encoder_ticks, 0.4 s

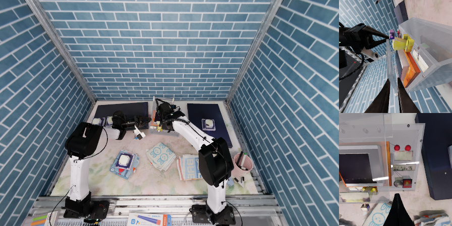R joints 32 113 95 -47 17 35, 426 -95 131, 49 -3 -87, -10 -99 -2, 0. L joints -12 132 70 62 64 114, 466 47 131, 23 -97 0, 40 9 -91, 16. Camera -30 -91 800, 64 1 -77, 3 -100 1
2416,3332,3124,1512,2244,2441,0,1908,3547,2839,2755,2779,3346,16

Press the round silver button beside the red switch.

2405,3371,3124,1517,2233,2435,0,1905,3581,2858,2747,2782,3364,15
